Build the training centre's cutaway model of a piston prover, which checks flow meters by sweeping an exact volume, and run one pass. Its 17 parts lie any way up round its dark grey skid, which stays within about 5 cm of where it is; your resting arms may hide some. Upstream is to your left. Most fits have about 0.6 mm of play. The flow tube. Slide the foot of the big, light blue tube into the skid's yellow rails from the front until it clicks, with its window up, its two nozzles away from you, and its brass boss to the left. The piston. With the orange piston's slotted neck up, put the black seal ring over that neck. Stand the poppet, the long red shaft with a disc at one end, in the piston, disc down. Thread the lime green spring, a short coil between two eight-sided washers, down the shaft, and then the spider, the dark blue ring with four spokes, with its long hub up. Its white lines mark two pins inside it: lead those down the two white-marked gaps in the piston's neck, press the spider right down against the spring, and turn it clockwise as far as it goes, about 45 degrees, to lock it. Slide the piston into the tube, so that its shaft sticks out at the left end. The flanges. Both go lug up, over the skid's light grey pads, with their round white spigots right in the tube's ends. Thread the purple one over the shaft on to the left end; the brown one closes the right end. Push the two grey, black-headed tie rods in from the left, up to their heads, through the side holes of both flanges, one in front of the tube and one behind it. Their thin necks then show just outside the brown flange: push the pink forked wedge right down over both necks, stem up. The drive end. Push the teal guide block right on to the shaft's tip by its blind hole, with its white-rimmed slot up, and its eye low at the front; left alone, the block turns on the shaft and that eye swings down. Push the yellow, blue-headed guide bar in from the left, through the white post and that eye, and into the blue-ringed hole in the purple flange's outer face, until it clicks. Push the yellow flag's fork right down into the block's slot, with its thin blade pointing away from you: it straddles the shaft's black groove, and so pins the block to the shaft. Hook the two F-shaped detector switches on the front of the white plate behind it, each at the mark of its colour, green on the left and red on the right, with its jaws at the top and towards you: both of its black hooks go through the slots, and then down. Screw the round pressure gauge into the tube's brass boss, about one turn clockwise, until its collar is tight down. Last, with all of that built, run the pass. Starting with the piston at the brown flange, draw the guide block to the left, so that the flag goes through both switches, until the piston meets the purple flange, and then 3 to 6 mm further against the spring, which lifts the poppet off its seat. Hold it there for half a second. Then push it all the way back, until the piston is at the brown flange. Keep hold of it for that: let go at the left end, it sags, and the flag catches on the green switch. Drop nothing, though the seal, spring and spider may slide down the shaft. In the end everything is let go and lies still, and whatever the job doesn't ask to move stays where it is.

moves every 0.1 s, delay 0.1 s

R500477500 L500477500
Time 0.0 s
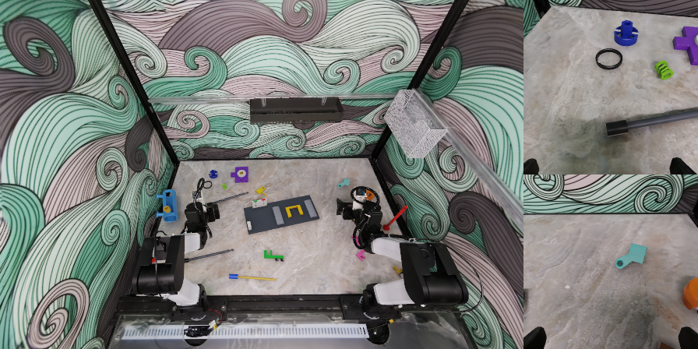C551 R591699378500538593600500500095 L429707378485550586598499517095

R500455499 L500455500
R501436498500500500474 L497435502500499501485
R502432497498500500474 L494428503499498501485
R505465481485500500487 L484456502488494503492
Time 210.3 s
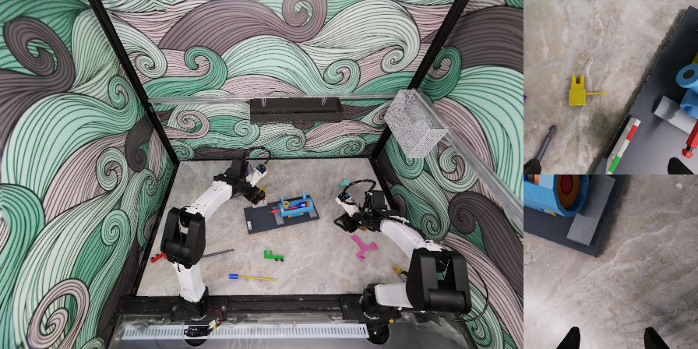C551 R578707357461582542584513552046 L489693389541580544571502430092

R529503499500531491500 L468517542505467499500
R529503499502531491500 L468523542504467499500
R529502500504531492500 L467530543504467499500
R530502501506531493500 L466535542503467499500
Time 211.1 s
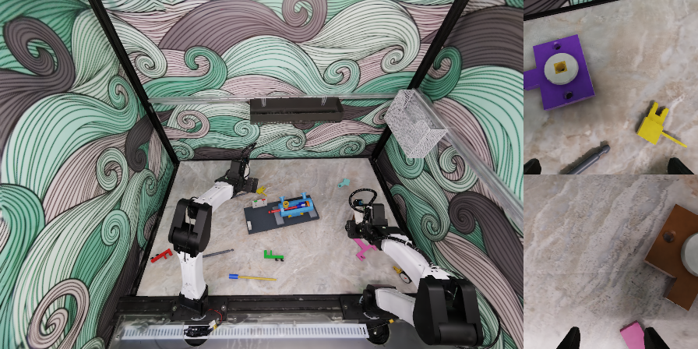C551 R591711350499585552600501500046 L476704408515575565598500478092

R522495505511523495500 L472526534506474499500
R517494507510517496500 L477516528507480500500
R519494506511518496500 L483507522506486501500
R520496504512519496500 L486503516505490502500
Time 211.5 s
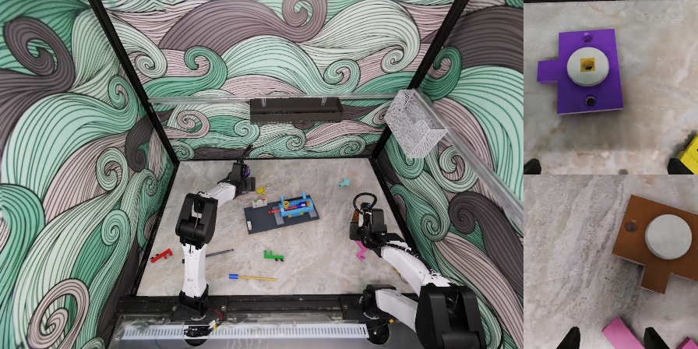C551 R596712349511582556598499482046 L471712414504573568600498497092

R520497502512519496500 L488504514504493502500
R518496504512518496500 L488506512503494503500
R516494506512516497500 L489507511502494503500
R515494506511514497500 L488508510502494503500
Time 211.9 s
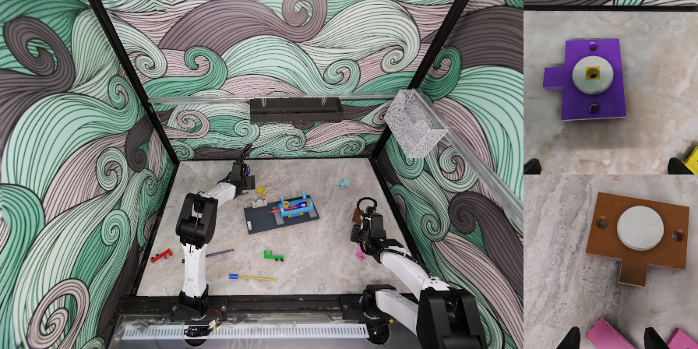C551 R600714347521579558595498468046 L471711415502571570600498499092

R515494505511513497500 L490508508501495502500
R514494505511513497500 L493506504500497502500
R513494505510512497500 L497502502
R510492506509509497500 L500499502
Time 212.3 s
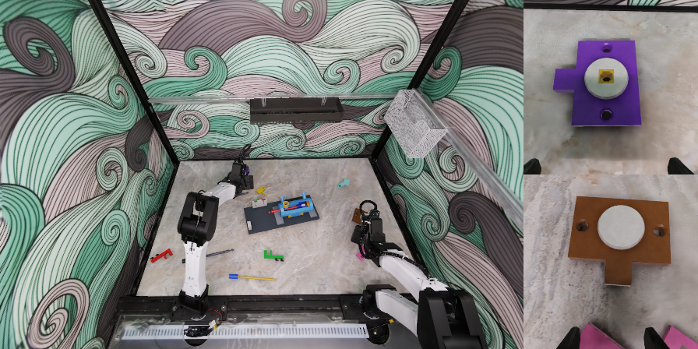C551 R603716346527576559591500458046 L468713417497571570600500504092

R508491507508507497500
R507491507507505497500
R506492507506504497500
R506493506505504497500 L501501499
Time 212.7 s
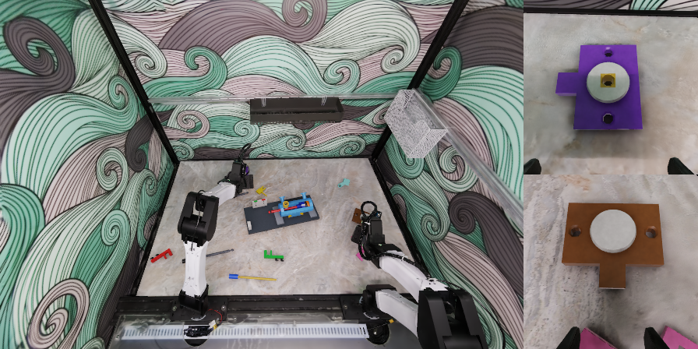C551 R603715346529575560589501455046 L468712418497570571600500505092

R506493505505504497500 L501501499
R504494504504503497500 L501501499
R503496503503502498500
R502498502 L501501499
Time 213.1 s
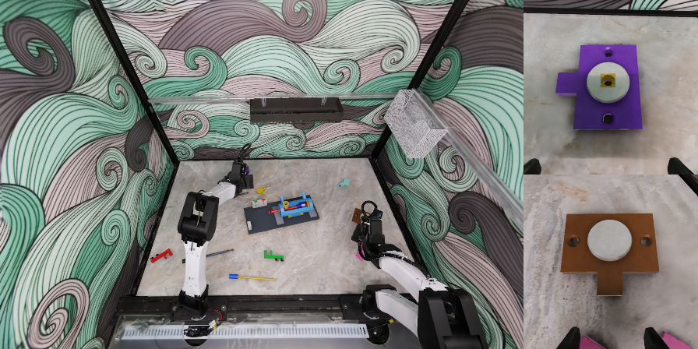C551 R605714347533572562588500453046 L468712418497570571600500505092

hold
L501501499
L501501499
L501501499
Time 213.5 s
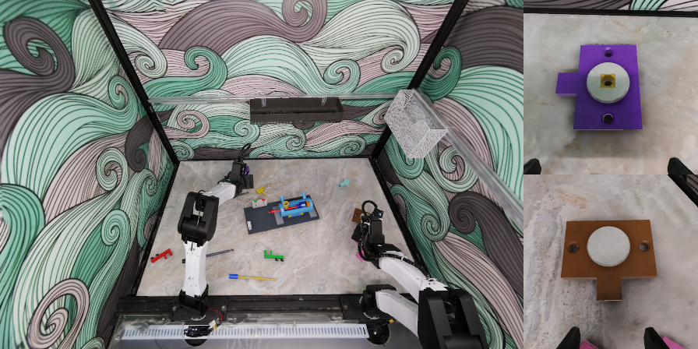C551 R605713348534570563588501452046 L468712418497571571600500504092

R499502499 L501501499
L501501499
L501502499
L501501499
L501501499
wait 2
R503510506
R506517511
R508518515
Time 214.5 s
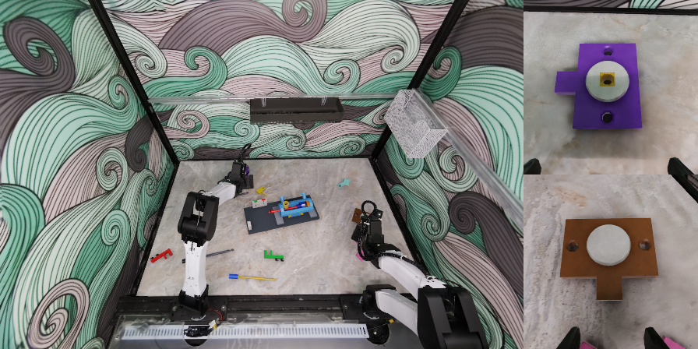C551 R605715348534571561588500452046 L468713418497571570600500504092

R507512518
R505502521506498500500
R503501520506497500500
R502500517505497500500
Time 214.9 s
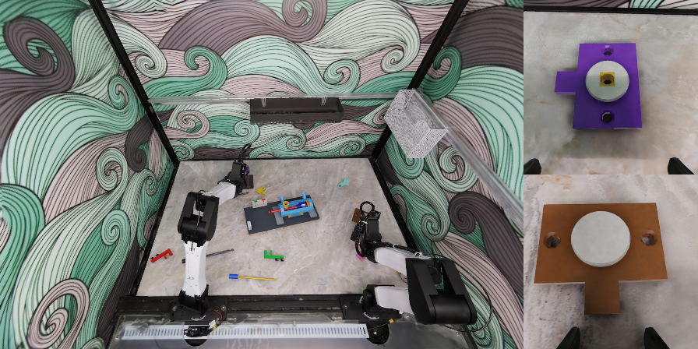C551 R607723350535573558587498450046 L468713418497571570600500504092

R502499516504497500500
R502499514504497500500
R503500514503498500500
R503502512
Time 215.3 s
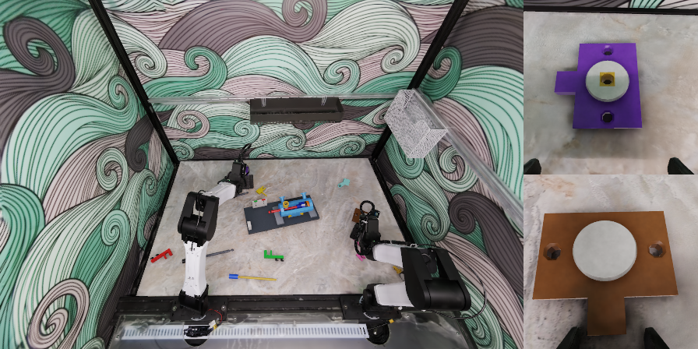C551 R608724354535571561587500451046 L468713418497571570600500504092

R502503510
R501503506
R500503503498497500500
R500503501498497500500
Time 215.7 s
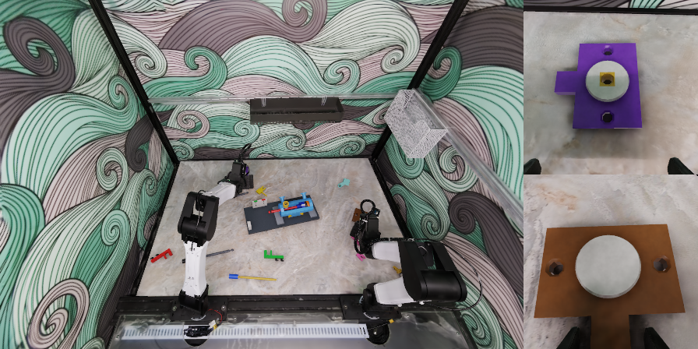C551 R609724356535569563587501450046 L468713418497571570600500504092

R499503501498497500500
R499503501498498500500
R499503500497498500500
R499503500497498501500
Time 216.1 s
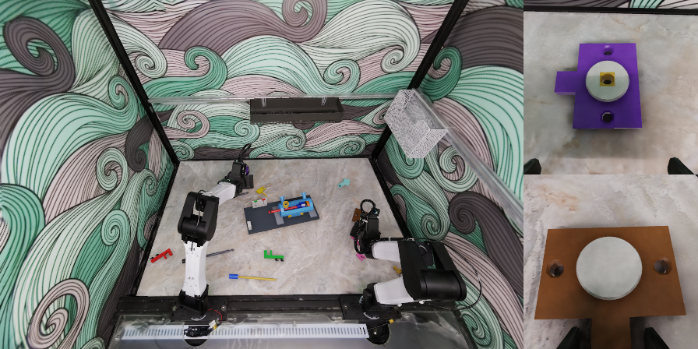C551 R609724357535569563587501451046 L468713418497571570600500504092

R499503499497498501500
R499503499
R499503498
R499503498
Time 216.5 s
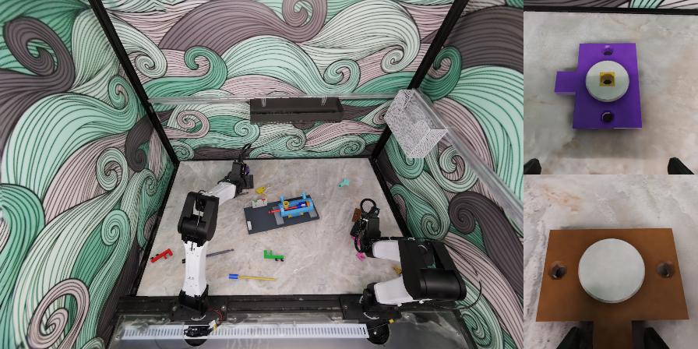C551 R609724357534570563588501452046 L468713418497571570600500504092

R500503497
R500502497
R500502497499500500460
R500503497499500500460
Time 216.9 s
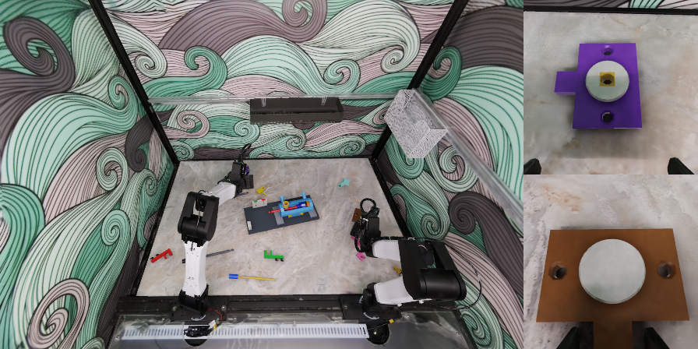C551 R609724357533570563588501453035 L468713418497571570600500504092

R501503497499501500475
R501503497499501500474
R501502497499501500474
R501502497
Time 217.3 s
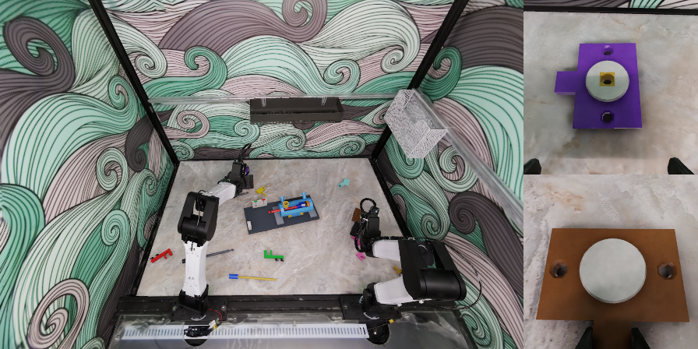C551 R609724357533570563588501453026 L468713418497571570600500504092

R501502497
R501502497
R501502497
R501502497
R501502497
R501502497
R501502497
R501502497
R500487497
R500471497
R498460500496496496490
R496451510495490493490
R495447520495485490490
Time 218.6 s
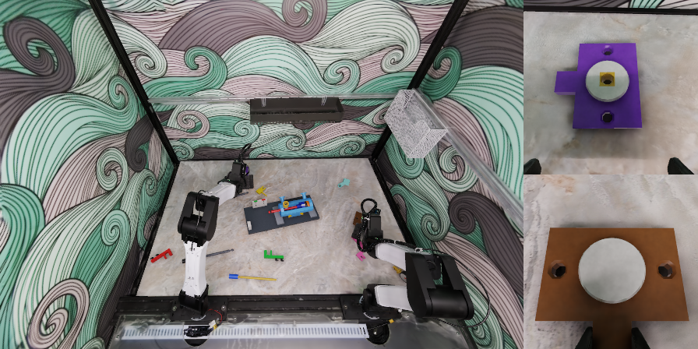C551 R608721352532576556589496454026 L468713418497571570600500504092

R495446524495482488490
R494449523495480487490
R493452522494479486490
R492452522495478486490
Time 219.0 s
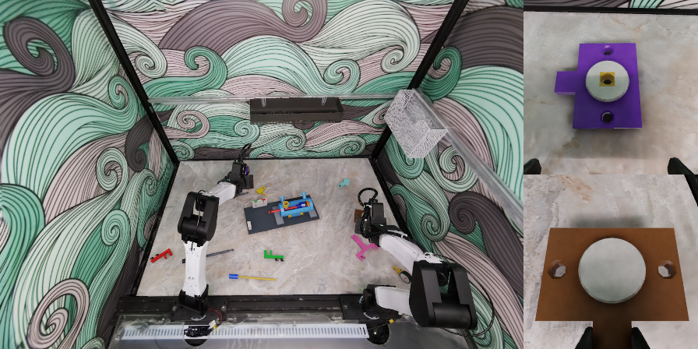C551 R608712353532582548593482469026 L468713418497571570600500504092

R493453524495478486490
R494455524495478486490
R494458524495478486490
R494459523495478486490
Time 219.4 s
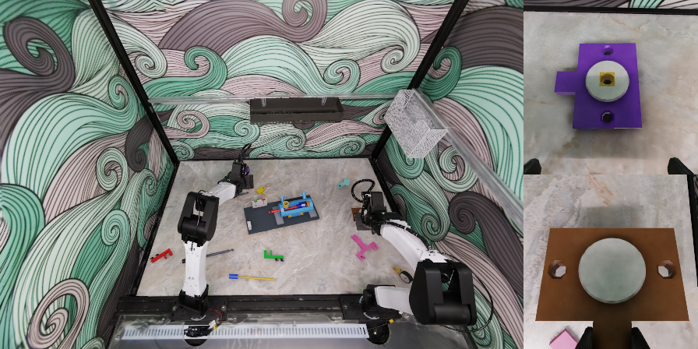C551 R606705355531586541595469493026 L468713418497571570600500504092

R494460523495478486490
R494461524495478486490
R493463524495478486490
R493465524495478486490
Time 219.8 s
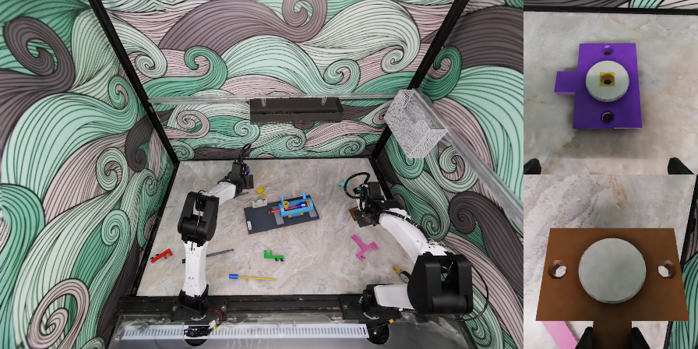C551 R605699356532588534590460518026 L468713418497571570600500504092

R494466523495479486490
R494467523495479487490
R494469523495479487490
R494471523495479487490
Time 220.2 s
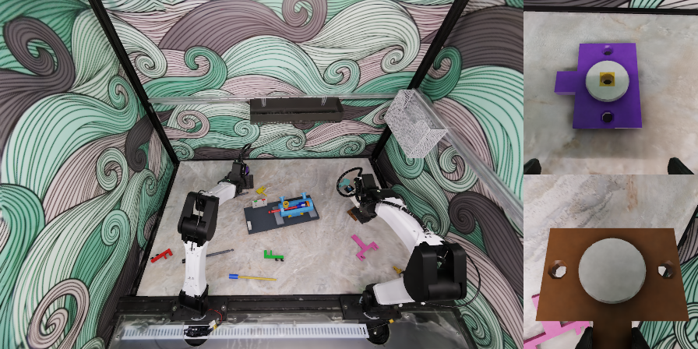C551 R603695358536589526579456542026 L468713418497571570600500504092

R494473522495478487490
R494475522495478487490
R494476523495478487490
R493478524495479487490
